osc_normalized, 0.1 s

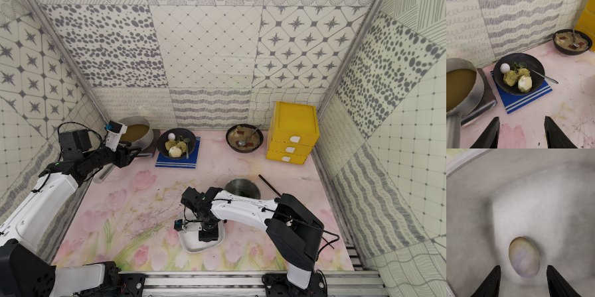R 157 -3 45, -11 11 -99, 99 7 -10, 50. L 405 275 252, 75 -45 -48, -51 -86 2, 50. Camera -46 -58 800, 63 -1 -78, 0 -100 1

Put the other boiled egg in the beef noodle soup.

[-0.001, 0.002, -0.021, 0.000, 0.000, 0.000, -0.11, 0.000, 0.000, 0.000, 0.000, 0.000, 0.000, -0.07]
